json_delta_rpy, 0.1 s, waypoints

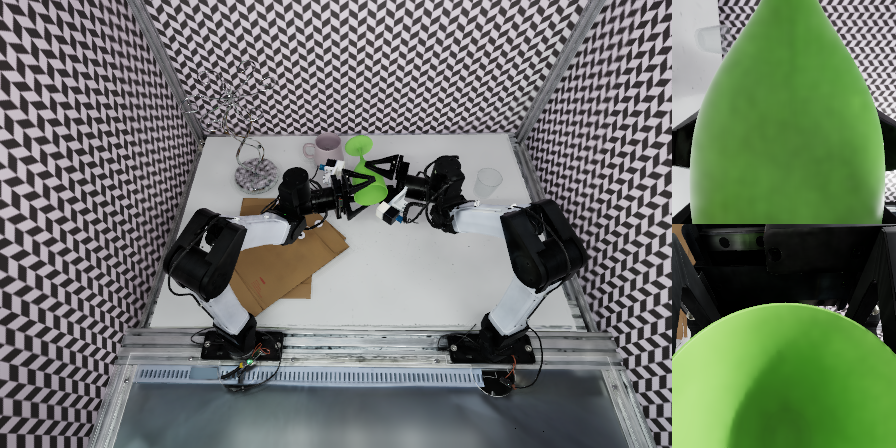R 356 -10 231, 27 96 0, 1 0 100, 91. L 317 -7 229, 23 -97 0, 0 0 100, 82. Camera -197 48 895, 53 3 -85, 2 -100 -2

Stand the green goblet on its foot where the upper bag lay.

{"right": {"position": {"x": 3.1, "y": 4.1, "z": -0.2}, "rotation": {"roll": -0.4, "pitch": -0.5, "yaw": -0.7}, "grip": 0.98}, "left": {"position": {"x": 0.1, "y": -0.1, "z": -0.3}, "rotation": {"roll": 0.0, "pitch": 0.2, "yaw": 0.1}, "grip": 0.72}}
